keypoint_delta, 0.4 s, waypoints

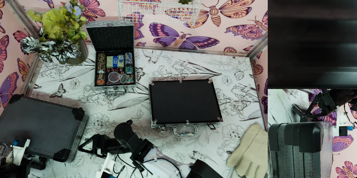R -175 664 62, -96 25 -10, -26 -96 9, 82. L -421 743 34, 11 89 44, 98 -2 -22, 4. Camera 775, -1 91 42, 100 1 0

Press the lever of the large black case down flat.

R500500500499499500500498500 L499500501493498505502498503
